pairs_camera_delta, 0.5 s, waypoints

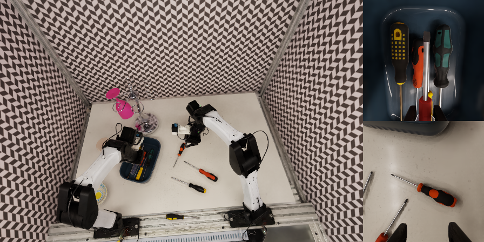R 27 107 984, -41 62 67, 1 -73 69, 42. L -218 189 963, 13 36 92, 97 16 -20, 18. Camera 993, -3 -55 -84

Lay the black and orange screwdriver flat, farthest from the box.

R: position x=-3 y=+24 z=+7 rotation rx=+6.1 ry=-2.8 rz=-25.4 grip=+1 | L: position x=-9 y=+13 z=-8 rotation rx=-2.2 ry=-2.5 rz=+2.3 grip=-18
